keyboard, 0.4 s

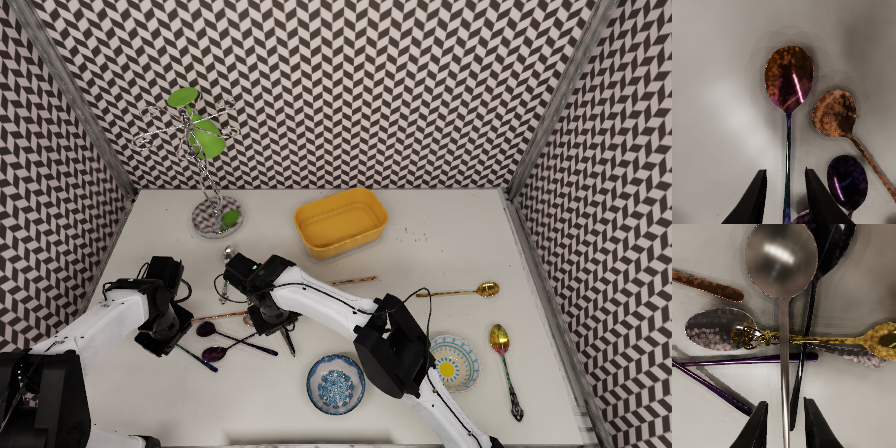R -132 840 383, -6 99 13, 88 -1 47, 27. L -360 843 344, -15 99 8, 48 0 88, 29. Camera 889, 0 78 62, 100 0 0

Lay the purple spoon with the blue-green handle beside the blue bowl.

R> a1 f9 w1 L> a3 f15 w1 i1 x1
